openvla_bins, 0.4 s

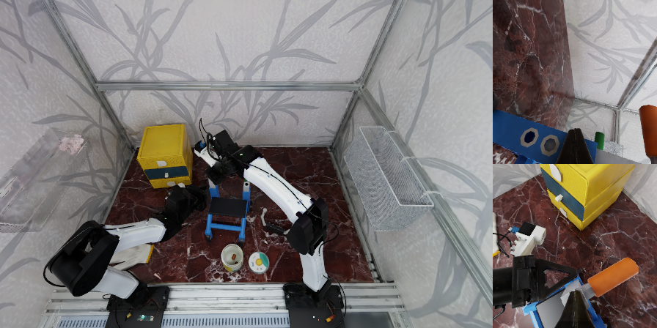R -130 32 800, -53 20 82, 57 -63 53, 0. L -160 95 885, 41 -46 78, 6 -85 -53, 0. Camera 903, 1 -63 -77

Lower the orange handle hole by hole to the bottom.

128 135 136 126 130 126 0 125 128 129 127 127 128 0
